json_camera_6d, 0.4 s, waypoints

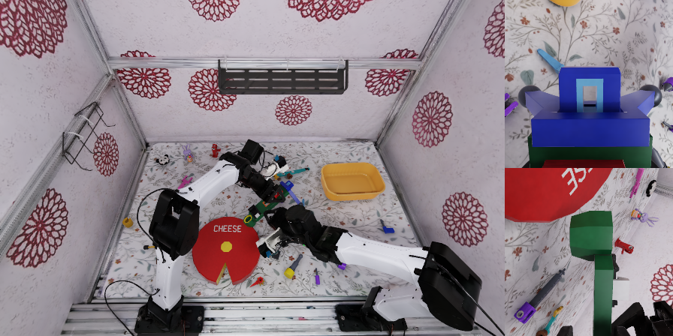R 58 161 828, -56 -16 82, -55 -67 -50, 26. L 87 93 871, 71 48 52, 37 36 -85, 60. Camera 885, 0 -64 -77
{"right": {"position": [0.058, 0.161, 0.828], "rotation": [-0.626, 0.725, -0.286, -0.546, -0.670, -0.504], "gripper": 0.026}, "left": {"position": [0.087, 0.093, 0.871], "rotation": [0.595, -0.800, -0.079, 0.374, 0.363, -0.853], "gripper": 0.060}}

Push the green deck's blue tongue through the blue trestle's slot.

{"right": {"position": [0.054, 0.156, 0.828], "rotation": [-0.630, 0.723, -0.282, -0.536, -0.668, -0.516], "gripper": 0.025}, "left": {"position": [0.087, 0.095, 0.872], "rotation": [0.595, -0.801, -0.071, 0.378, 0.357, -0.854], "gripper": 0.048}}
